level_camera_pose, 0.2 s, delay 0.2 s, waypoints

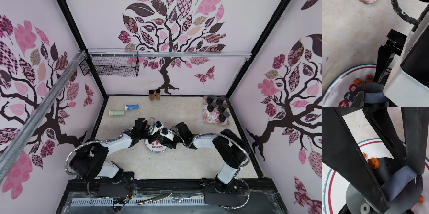R 28 842 389, -80 58 18, 23 3 97, 55. L 0 792 409, 78 55 29, 38 -5 -92, 29. Camera 903, 1 78 63, 100 -1 0
R507711347420558518523503597055 L500698352578555529538495408029

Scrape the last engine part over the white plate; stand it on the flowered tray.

R507710347420557518523502597014 L494700350569564533547495412000
